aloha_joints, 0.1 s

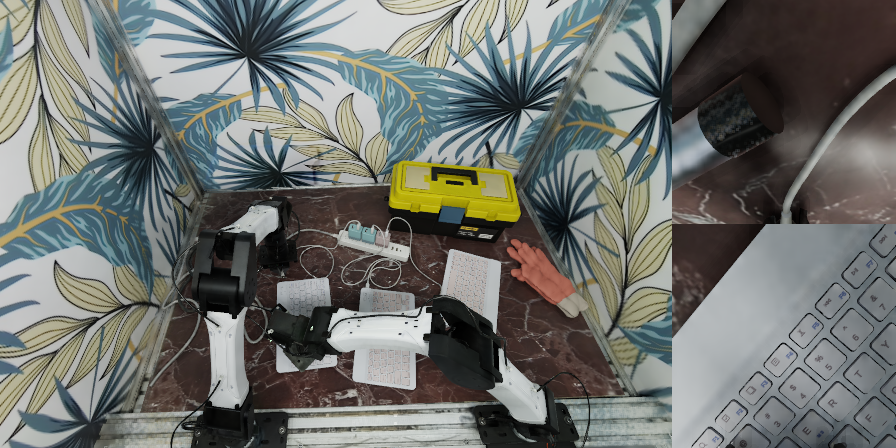R joints 73 131 101 -42 10 26, 172 174 21, 23 23 -94, 71 -70 0, 40. L joints -8 125 94 -61 0 -16, 399 249 14, -6 2 -100, 12 -99 -3, 12. Camera -91 76 832, 63 1 -78, -2 -100 -3
[-0.141, 2.189, 1.647, -1.062, -0.007, -0.284, 0.13, 1.280, 2.290, 1.768, -0.740, 0.172, 0.453, 0.44]

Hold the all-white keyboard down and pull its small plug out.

[-0.128, 2.194, 1.687, -1.051, 0.013, -0.261, 0.32, 1.281, 2.243, 1.742, -0.780, 0.175, 0.471, 0.44]
